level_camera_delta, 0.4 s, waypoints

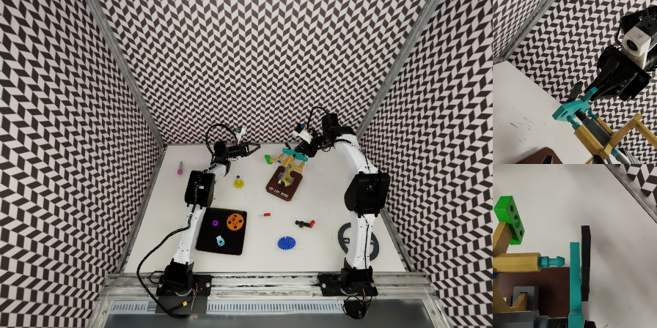R 229 694 645, -60 71 36, 52 1 85, 8. L 43 712 683, 98 -16 11, -3 -67 -74, 24. Camera 881, -1 78 63, 100 2 0

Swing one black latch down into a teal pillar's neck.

R498500496500500501492 L500500501500500499501
